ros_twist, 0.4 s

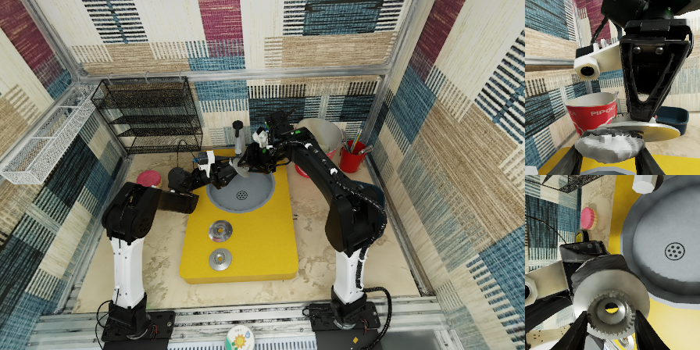R 401 -28 251, 22 72 -66, 12 -69 -71, 42. L 425 9 232, 20 -95 25, -96 -24 -15, 45. Camera -147 -75 853, 64 -1 -77, -4 -100 -2

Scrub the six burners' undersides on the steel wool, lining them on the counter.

right_twist: {linear: {x: 0.071, y: -0.013, z: -0.022}, angular: {x: 0.00, y: -0.01, z: 0.00}}
right_gripper: {position: 0.027}
left_twist: {linear: {x: -0.002, y: 0.000, z: -0.002}, angular: {x: 0.00, y: 0.00, z: 0.00}}
left_gripper: {position: 0.041}
